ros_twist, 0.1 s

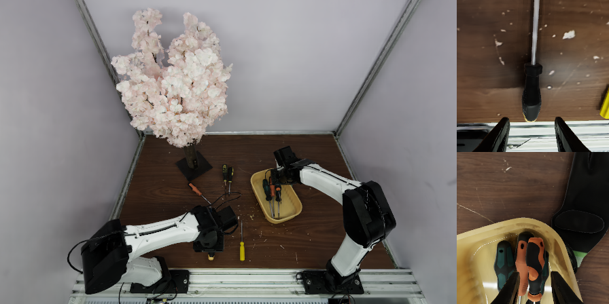R 394 -163 82, 44 2 -90, 4 -100 -1, 33. L 107 129 63, 1 -2 -100, 0 -100 2, 49. Camera -116 65 881, 64 0 -77, 0 -100 0

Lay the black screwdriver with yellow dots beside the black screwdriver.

right_twist: {linear: {x: 0.019, y: 0.118, z: 0.038}, angular: {x: 0.00, y: 0.00, z: 0.00}}
right_gripper: {position: 0.032}
left_twist: {linear: {x: 0.031, y: 0.124, z: 0.032}, angular: {x: 0.02, y: -0.03, z: -0.01}}
left_gripper: {position: 0.050}
